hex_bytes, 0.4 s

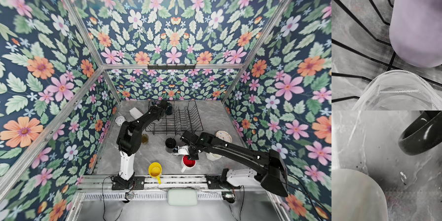R 143 700 194, -17 99 1, 1 -1 100, 8. L -84 701 510, -23 83 50, 93 3 38, 86. Camera 801, 0 77 63, 100 0 0

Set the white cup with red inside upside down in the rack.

8F18146288A99CE9AFFFF87C8134C05DA7DA732187
